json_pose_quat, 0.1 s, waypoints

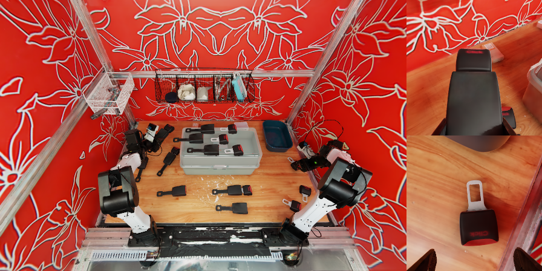R 348 -498 69, 40 13 -91, 38 -93 3, 73. L 464 315 168, 81 -41 -42, -48 -87 -8, 48. Camera -129 66 887, 65 0 -76, 0 -100 0
{"right": {"position": [0.348, -0.498, 0.069], "rotation": [0.026, -0.958, -0.191, -0.211], "gripper": 0.073}, "left": {"position": [0.464, 0.315, 0.168], "rotation": [0.103, 0.809, -0.231, 0.531], "gripper": 0.048}}

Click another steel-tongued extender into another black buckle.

{"right": {"position": [0.354, -0.503, 0.063], "rotation": [0.023, -0.959, -0.186, -0.211], "gripper": 0.074}, "left": {"position": [0.524, 0.335, 0.078], "rotation": [0.081, 0.849, -0.120, 0.508], "gripper": 0.005}}
